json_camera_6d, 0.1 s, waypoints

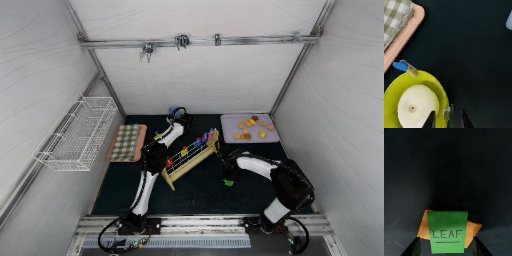R 209 291 885, 3 65 76, 98 13 -14, 49. L -148 35 1030, -58 11 81, 78 -24 58, 23. Camera 895, -2 -64 -77
{"right": {"position": [0.209, 0.291, 0.885], "rotation": [0.193, -0.747, 0.636, 0.981, 0.130, -0.145], "gripper": 0.049}, "left": {"position": [-0.148, 0.035, 1.030], "rotation": [-0.259, -0.964, -0.055, 0.775, -0.241, 0.584], "gripper": 0.023}}

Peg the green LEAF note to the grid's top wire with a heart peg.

{"right": {"position": [0.212, 0.296, 0.886], "rotation": [0.192, -0.747, 0.636, 0.981, 0.123, -0.151], "gripper": 0.049}, "left": {"position": [-0.149, 0.036, 1.032], "rotation": [-0.247, -0.968, -0.050, 0.780, -0.229, 0.582], "gripper": 0.024}}
